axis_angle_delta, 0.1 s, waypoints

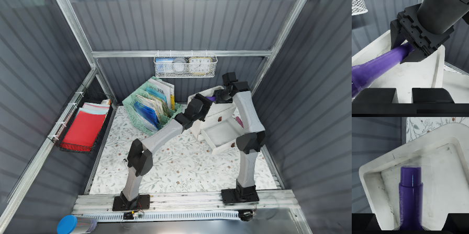R 508 -214 281, 57 -3 -82, -82 -1 -57, 30. L 415 -149 254, 64 -69 -34, -74 -68 -1, 0. Camera -107 54 899, 62 -3 -79, -6 -100 -1

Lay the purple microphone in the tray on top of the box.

right position: 0.5 -0.7 1.2; rotation: -0.08 -0.72 -0.69 3.6; gripper: 0.0
left position: -0.4 0.4 -3.0; rotation: 0.63 0.77 0.08 4.4
